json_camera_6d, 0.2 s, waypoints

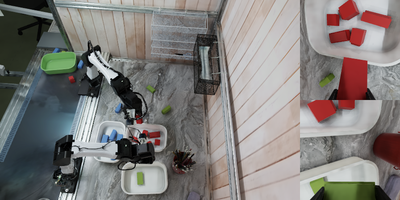R -12 307 1096, 40 36 84, 91 -10 -39, 62. L -66 88 1191, 35 64 68, -93 14 35, 33. Camera 1233, 0 -51 -86
{"right": {"position": [-0.012, 0.307, 1.096], "rotation": [0.055, -0.926, 0.373, 0.913, -0.104, -0.394], "gripper": 0.062}, "left": {"position": [-0.066, 0.088, 1.191], "rotation": [-0.126, 0.755, -0.644, -0.926, 0.143, 0.348], "gripper": 0.033}}

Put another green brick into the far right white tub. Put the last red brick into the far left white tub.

{"right": {"position": [0.002, 0.344, 1.097], "rotation": [0.004, -0.884, 0.468, 0.924, -0.177, -0.341], "gripper": 0.048}, "left": {"position": [-0.066, 0.136, 1.197], "rotation": [-0.335, 0.728, -0.599, -0.910, -0.084, 0.406], "gripper": 0.016}}
